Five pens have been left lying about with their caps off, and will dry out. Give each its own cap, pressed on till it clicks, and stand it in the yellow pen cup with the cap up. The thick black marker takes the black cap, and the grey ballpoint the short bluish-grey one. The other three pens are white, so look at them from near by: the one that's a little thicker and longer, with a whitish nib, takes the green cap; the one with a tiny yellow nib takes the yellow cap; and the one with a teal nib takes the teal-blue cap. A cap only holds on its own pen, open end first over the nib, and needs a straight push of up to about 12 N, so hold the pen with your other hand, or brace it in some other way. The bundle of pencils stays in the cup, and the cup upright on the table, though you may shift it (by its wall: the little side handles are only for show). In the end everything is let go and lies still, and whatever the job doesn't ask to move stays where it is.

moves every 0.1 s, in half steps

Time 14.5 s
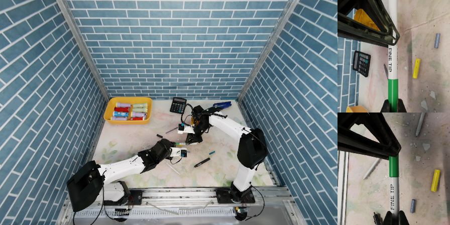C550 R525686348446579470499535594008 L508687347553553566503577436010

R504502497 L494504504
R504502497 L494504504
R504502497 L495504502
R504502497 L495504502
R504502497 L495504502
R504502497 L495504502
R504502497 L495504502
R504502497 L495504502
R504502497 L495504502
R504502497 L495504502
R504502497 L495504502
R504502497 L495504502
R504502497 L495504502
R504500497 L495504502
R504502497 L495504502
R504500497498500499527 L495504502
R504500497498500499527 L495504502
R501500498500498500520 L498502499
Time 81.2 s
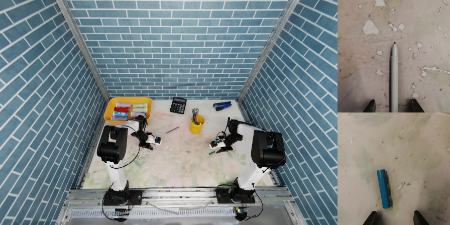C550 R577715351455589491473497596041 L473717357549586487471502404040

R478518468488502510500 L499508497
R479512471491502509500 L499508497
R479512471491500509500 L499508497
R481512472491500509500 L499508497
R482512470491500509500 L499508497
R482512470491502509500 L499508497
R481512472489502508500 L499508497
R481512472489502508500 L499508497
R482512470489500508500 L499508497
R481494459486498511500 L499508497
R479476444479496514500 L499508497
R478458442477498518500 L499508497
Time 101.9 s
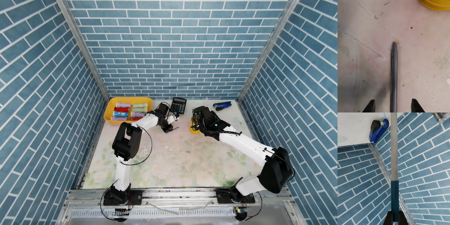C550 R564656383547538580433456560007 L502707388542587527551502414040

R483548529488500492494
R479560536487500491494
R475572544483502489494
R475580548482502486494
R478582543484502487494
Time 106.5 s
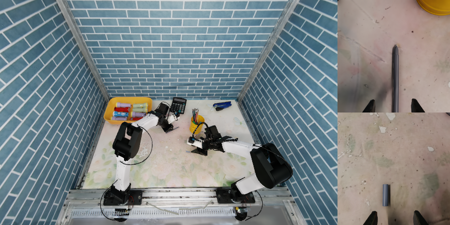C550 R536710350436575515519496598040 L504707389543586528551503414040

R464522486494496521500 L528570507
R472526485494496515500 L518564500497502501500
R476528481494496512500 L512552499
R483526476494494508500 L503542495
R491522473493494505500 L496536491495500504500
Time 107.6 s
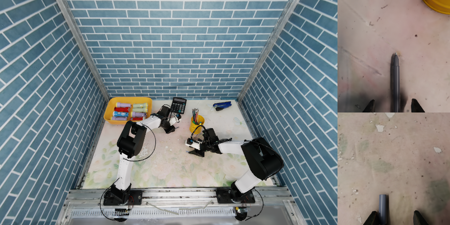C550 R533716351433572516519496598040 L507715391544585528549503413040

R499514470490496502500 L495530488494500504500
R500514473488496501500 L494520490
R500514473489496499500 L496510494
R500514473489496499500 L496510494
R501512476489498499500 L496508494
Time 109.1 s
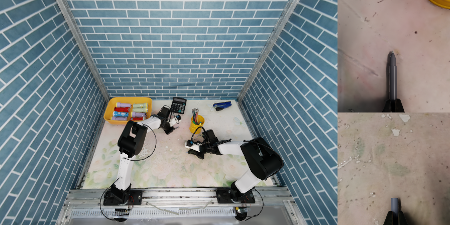C550 R531716347429570509515501599006 L507717390545585527549502413006

R512506508501506494494 L493508492495500504495
R512508508501504494494 L493508492495500504495
R515502506500504491494 L488504476489502508495
R520498501497504487494 L482500460481506511495
R516472517514502485494 L480476438475516510495
R512448533531500484494 L476452416468526510495
R498406562565494488494 L470422388461538505495
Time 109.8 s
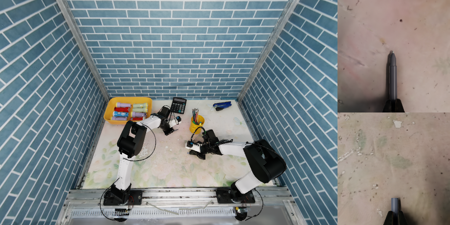C550 R534715345435575511515498599006 L505716384543589516543495410006

R479368588593490494494 L470392374462546499495
R461338597614486500494 L474362372465550484495
R454324591625484506494 L473338381471548474495
R452338568614488509494 L479338400481540468495
R456352547602492512494 L484350409485532468495
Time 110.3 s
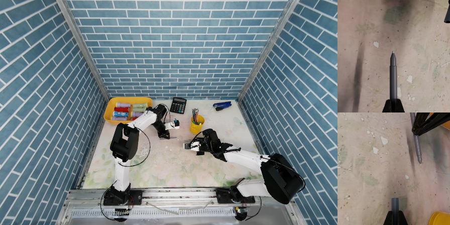C550 R529698351436565540501448586006 L499699362546587484518473405006

R459374533580496514494 L497382427490524470495
R461390523565498518494 L506408445496516473495
R466412518549500518494 L512436459499510479495
R469430513537498516494 L513456462498508486495
R476430521529500517494 L510464471499506488495
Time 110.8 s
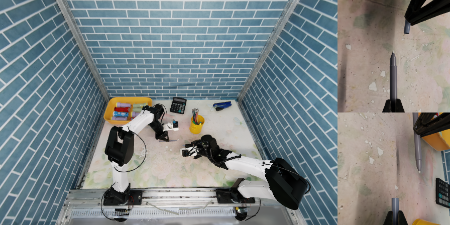C550 R525695348435558549496433574006 L498691354551582476508467406006

R479424528528502519494 L509464482501504489495
R482424531526502520494 L510460489502502487495
R481426528526502520494 L509460491504502488495
R482426527524500519494 L509460491504502488495
R482428527524500519494 L509460491504502488495
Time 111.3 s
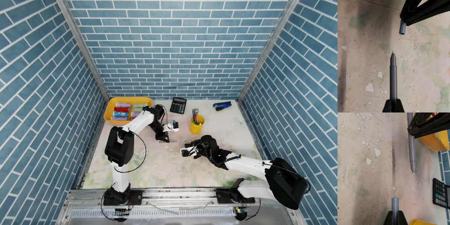C550 R524694349435556551496431572006 L498691353552582474507466406006

R483432525522500518494 L508464493503502490495
R485440521519500516494 L505476494501502494495
R488452519514500512494 L503488499
R491466513509500509494 L503494504
R494478508506500505494 L504496506
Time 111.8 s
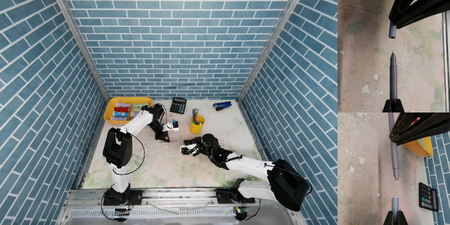C550 R522687352431547555501424565006 L499686351555580474505466406006

R496490503 L504498506
L503500504
L501502503
L501502503
L499504502
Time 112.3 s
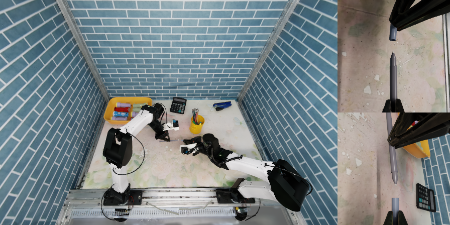C550 R521686352430545556502424565006 L500686351555580475504467406006

L499504502
L499504502
L499504502
L499504502
L499504502
L499504502
L499504502
L499504502
L499504502
R497500496 L503502499
R494498495500498500494 L505502496500502500495
R489498490500496500494 L509502491
R486500484500494500494 L514502487500506500495
R483500480500492500494 L514502485
R484500483500494500494 L514502487500506500495
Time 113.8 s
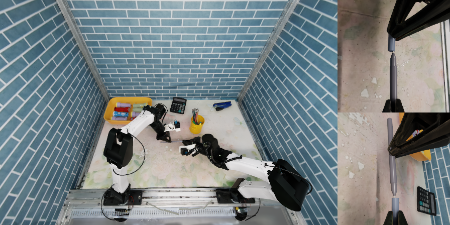C550 R520685350429545554500424565006 L501686350554580473502467406006

R490500488 L508502493
R495500493 L504502497
R497500496
R497500496
R497500496
R497500496
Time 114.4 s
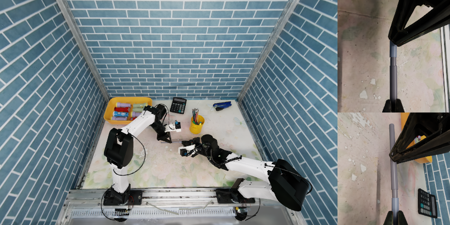C550 R519686349428545553499424565006 L502686349554580473501467406006

hold
hold
R496502500500498500494 L504500500
R491502500 L508502502
R472484488503486508494 L534488504505506487495
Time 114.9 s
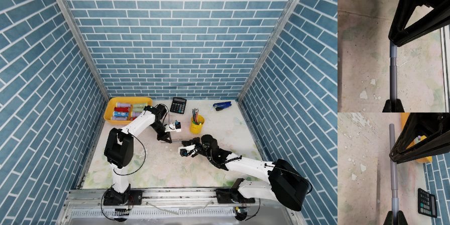C550 R519686349429546553499424565006 L502686349554580473501467406006

R452464475505476516494 L558474505507508472495
R434442462508464524494 L579458504509512460495
R418424449511454531494 L597444505513514448495
R424426455511456531494 L588446509512512450495
R426428455511458531494 L588446509512512450495
R426428455511458531494 L588446509512512450495
R426428455511458531494 L586446508512512450495
R426426455511458531494 L586446508512512450495
R426428455511458531494 L586446508512512450495
R468470484504482513494 L533476506505504478495
R507512513497504496494 L481508502498498508495
R506510510 L483506503499498506495
R503508508 L486506502
R503508508 L487504503
R503508508 L487504503
R503508508 L487504503
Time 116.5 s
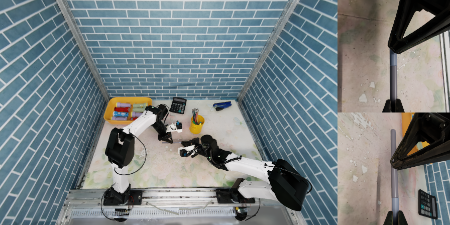C550 R518686348428546552499424565006 L503686349553580472499467406006

R502508505 L487504503
R500506504 L491504500
R503504504 L494502499
R503504504 L494502499
R504504502 L494502499
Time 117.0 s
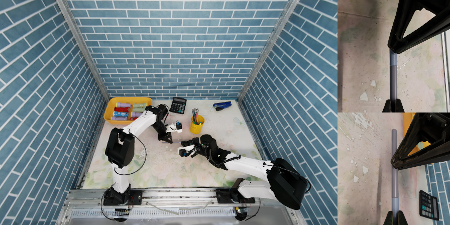C550 R518686349428546551498424565006 L503687349552580472499468405006

R504504502 L495502497
R504504502 L495502497
R504504502 L495502497
R504504502 L495502497
R504502502 L495502497
R504504502 L496502498
R504504502 L496502498
R503502499 L496502498
L496500498
L496500498
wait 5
L496500498499500502527
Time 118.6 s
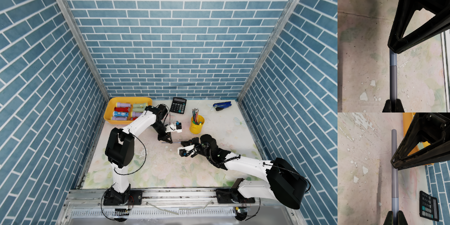C550 R518686349428546551498424565006 L503687349553580472500467406010

L496500498499500502527
L500500500500500500519
R495496497 L513498502
R493494496 L516496504505502496500
R493494496 L516496504505502494500
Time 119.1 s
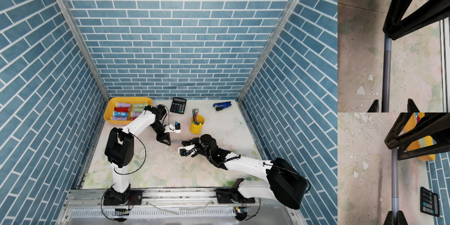C550 R519687350430548553498425566006 L500687348550581471502465406032

R493494496 L492482498503508495500
R493494496 L471466487500516496500
R493494496 L437464508505506503500
R495494497 L410464539513494509500
R516506508505506489494 L394470576529458517500
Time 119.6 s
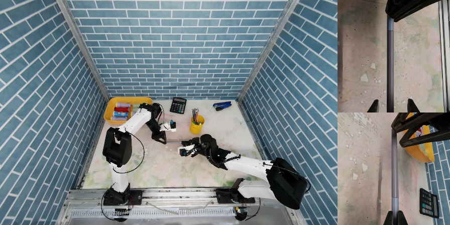C550 R519687349429547552498424565006 L491685351549583473502467405032

R535518520509512473494 L389470598544432520500
R553516536516518459494 L397474569552406517500
R568510548520522447494 L403482545555390515500
R586476569527526435494 L420498506552388504500
R599448582533530427494 L432502497554392492500
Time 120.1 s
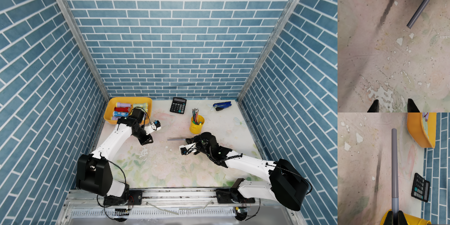C550 R527686357446555564485419557006 L471685350540589520554494416032

R617422583535532419494 L450518483541416485500
R632418572531534413494 L464524475529440483500
R648414553523534406494 L485508499521464486500
R657408540517536401494 L497496519514478491500
R657400522511536404494 L503482533514486494500
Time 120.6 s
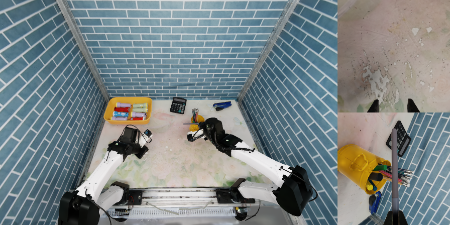C550 R548666371486554583458421544006 L465691342535584541576500435032

R654394511508534410494 L505484530511492497500
R633412503501532424494 L503486524511494497500
R611428503495528435494 L505488521508494497500
R574468509488522449494 L504490518507496499500
R548502520483516458494 L503492513
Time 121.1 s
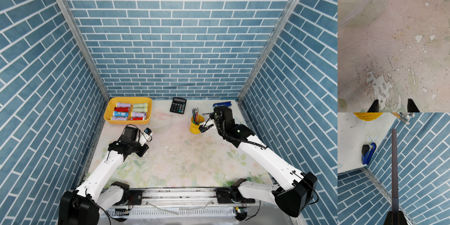C550 R566648375517549586440436548006 L465690345535582545578501437032

R525542526475512465494 L500494509
R512560529473508470494 L500494504
R498552526480504483494 L501494503
R490540524488502494494 L499496502
R494518515495502497494 L499496502
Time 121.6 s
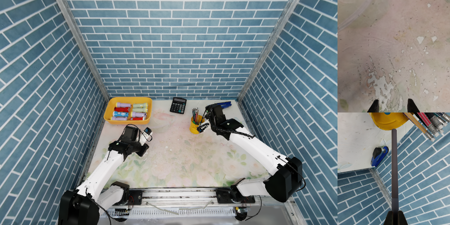C550 R565659380524557578435450557006 L465690345535582546578502438032

R497504510 L502496501
R501496507 L502496501
R502496505 L500496500
R503496504 L500496500
R503496504
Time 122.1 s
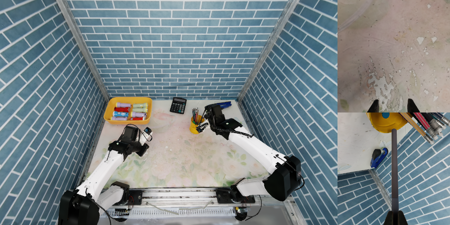C550 R565659381523557579435449556006 L465690345535582546578502438032

R503498504
R504500502
R505502498
R506502496
R505500498
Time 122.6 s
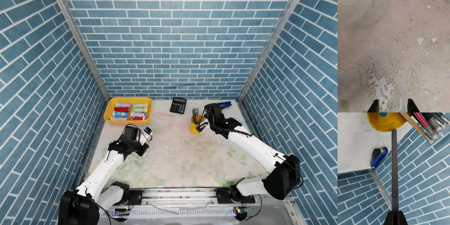C550 R565659382524557578435450557006 L465689346535582546578502438032

R504500497
hold
hold
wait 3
R502504505498502499494
R502506510
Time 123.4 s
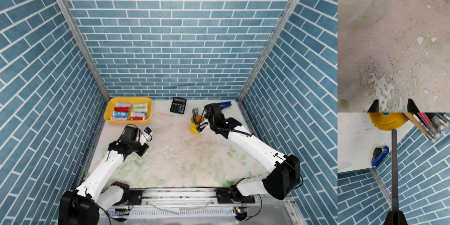C550 R565659381525557578435450558006 L465689345535582546578502438032

R493518519495500497494
R486528522491500495494
R477546531488498494494
R471558535484498492494
R469576538480498490494
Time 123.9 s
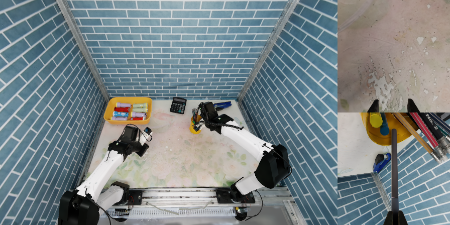C550 R562668388528562573433458562006 L465689345535582546578502438032

R467584542479498489494
R468586535481496488494
R471582530481496488494
R478562520486496493494
R485544517491498495494
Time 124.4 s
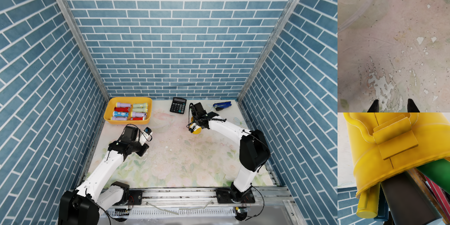C550 R558684394533569564431472566006 L465689345535582546578502438032

R492522507
R494510504
R495504502
R495504502
R495504502
R493504501
R495504502
R495504502
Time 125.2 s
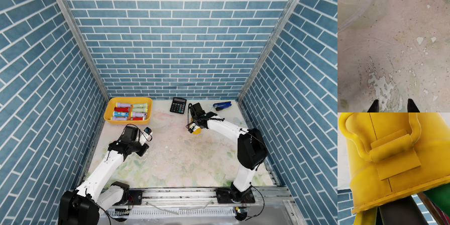C550 R557686395533570564430473566006 L465689345535582546578502438032

R496504500
R496502500
R496500498
hold
hold
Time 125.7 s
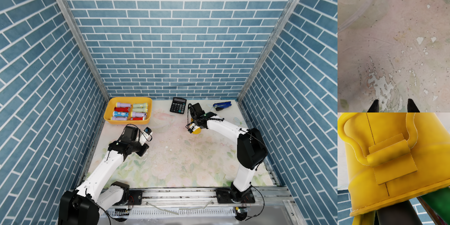C550 R557686395533570564430473566006 L465689345535582546578502438032

hold
R500500500498500499515
R500500500498500499515
R500502500498500499512
R502504496
R502506496
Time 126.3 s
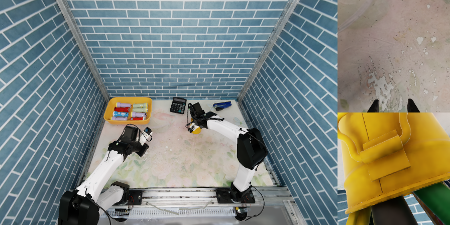C550 R557686395533569564430472566020 L465689345535582546578502438032

R502504496
R506502485496504498500
R510498476495508497500
R502486465495510502500
R497472458497510505500
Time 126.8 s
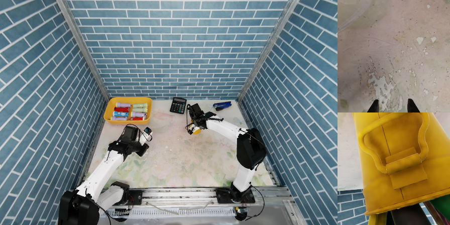C550 R557687393534572561430476568020 L465689345535582546578502438032

R482464439497512523500
R471460420496514538500
R478458403499520551500
R491470390497524555500
R518490399496522543540
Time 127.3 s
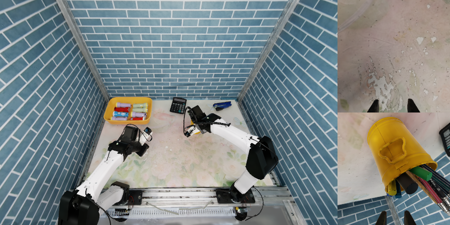C550 R551680378522579558443462573030 L465689345535582546578502438032

R533502418499520529540
R526506450500514518520
R514504473501510512500
R505500489501506507500
R505500491501504507500
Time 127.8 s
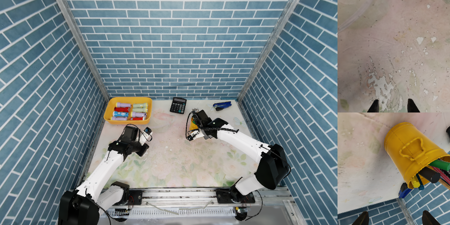C550 R555680370519581556450459577059 L465689345535582546578502438032

R505500491502504505500
R505500491
R504498493
R502496496
hold
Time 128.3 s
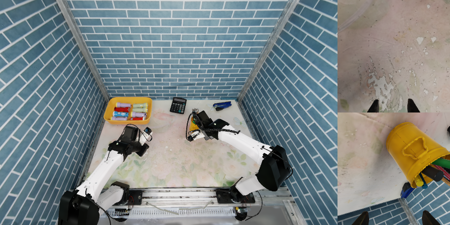C550 R555680369519581556453458577059 L465689345535582546578502438032

hold
hold
hold
hold
hold
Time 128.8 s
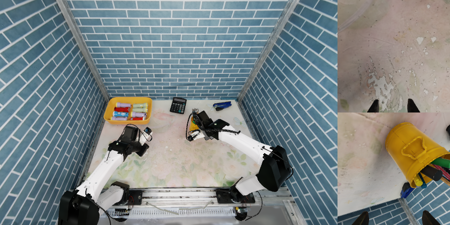C550 R555680369518581556453457577059 L465689345535582546578502438032

hold
hold
hold
hold
hold
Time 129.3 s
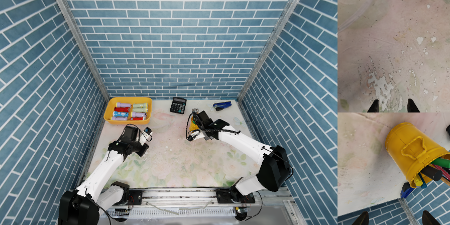C550 R555680369518581556453457577059 L465689345535582546578502438032

hold
hold
hold
hold
hold
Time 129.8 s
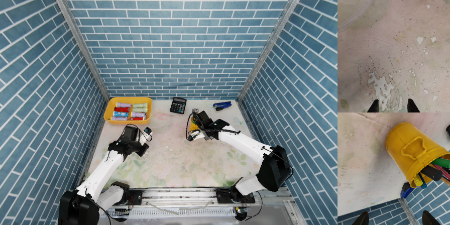C550 R555680369518581556453457577059 L465689345535582546578502438032

done
